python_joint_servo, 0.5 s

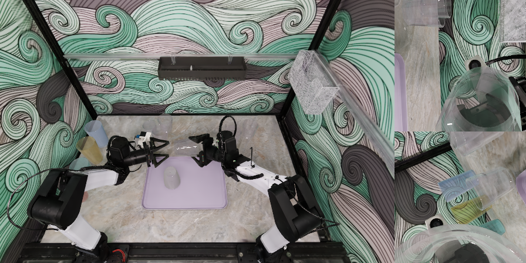R joints 26 90 51 17 -30 99, 368 -33 189, 51 80 -33, -45 -7 -89, 82. L joints -13 95 40 44 54 -78, 358 78 182, 37 -92 -11, -2 -12 99, 96. Camera -129 -58 877, 65 0 -76, 0 -100 -1
right.servo_j([0.454, 1.579, 0.882, 0.300, -0.517, 1.726])
right.gripper.move(0.082)
left.servo_j([-0.219, 1.662, 0.698, 0.776, 0.948, -1.358])
left.gripper.move(0.096)

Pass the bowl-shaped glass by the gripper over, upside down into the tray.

right.servo_j([0.466, 1.546, 0.858, 0.388, -0.509, 1.790])
right.gripper.move(0.067)
left.servo_j([-0.328, 1.734, 0.717, 1.078, 0.858, -1.538])
left.gripper.move(0.097)
